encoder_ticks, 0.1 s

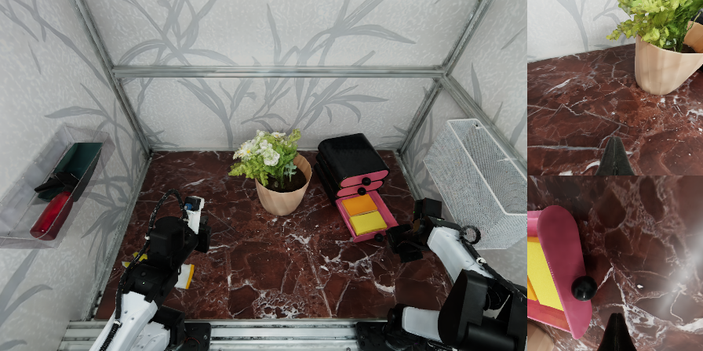R joints -17 74 42 -44 -9 60, 243 -352 73, 29 8 -95, -93 -21 -30, 0. L joints -15 36 28 -17 2 0, 264 224 208, 86 -27 -43, -30 -95 1, 0. Camera -131 57 882, 64 0 -77, 0 -100 0
1851,2890,2521,1551,1944,2729,0,1875,2463,2366,1851,2067,2048,0

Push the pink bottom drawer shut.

1850,2927,2448,1724,1909,2721,0,1875,2463,2366,1851,2067,2048,0
